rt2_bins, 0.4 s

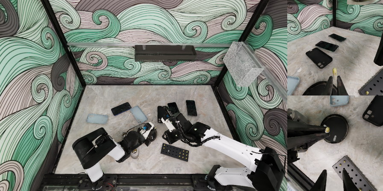R 210 -65 142, 29 43 -85, 51 -83 -24, 27. L 259 0 121, 64 -75 -19, -76 -65 -1, 9. Camera -135 62 908, 64 0 -77, 0 -100 0

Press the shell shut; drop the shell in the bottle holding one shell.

0 106 119 109 113 128 76 179 128 128 128 128 127 128 235
